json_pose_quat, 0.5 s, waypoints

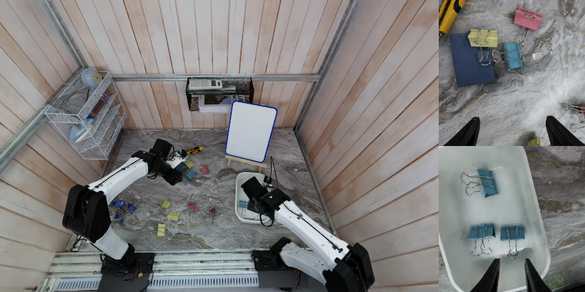R 193 -242 107, 37 -14 -92, -34 -94 1, 33. L 348 143 111, 27 -26 -93, -71 -71 -1, 72. Camera -115 -60 895, 63 -1 -78, -2 -100 0
{"right": {"position": [0.193, -0.242, 0.107], "rotation": [0.039, 0.965, -0.167, 0.198], "gripper": 0.033}, "left": {"position": [0.348, 0.143, 0.111], "rotation": [0.069, 0.906, -0.377, 0.180], "gripper": 0.072}}

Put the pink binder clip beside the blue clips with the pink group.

{"left": {"position": [0.442, 0.014, 0.094], "rotation": [0.108, 0.834, -0.515, 0.169], "gripper": 0.073}}
